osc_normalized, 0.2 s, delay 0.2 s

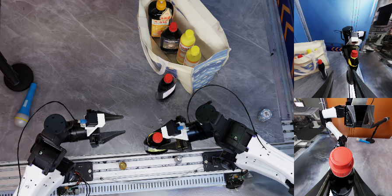R 57 -38 270, -10 94 -33, 99 10 -2, 40. L 100 76 335, 7 -100 -6, -100 -7 3, 42. Camera -112 13 1376, 27 -2 -96, -8 -100 0

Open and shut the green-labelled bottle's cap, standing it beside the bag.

[0.000, 0.001, -0.004, 0.000, 0.000, 0.000, 1.00, -0.062, -0.065, 0.009, -0.011, -0.002, -0.091, 0.06]
